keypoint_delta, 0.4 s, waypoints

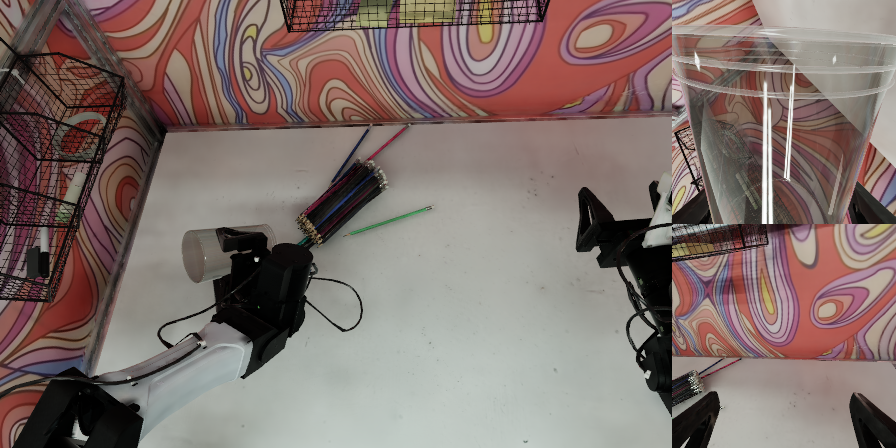R 295 593 362, -10 5 99, 99 13 9, 89. L -282 700 364, -67 24 70, -29 78 -55, 86. Camera 846, -12 86 50, 99 13 0

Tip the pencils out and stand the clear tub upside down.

R500500500 L485512487496488495501524496
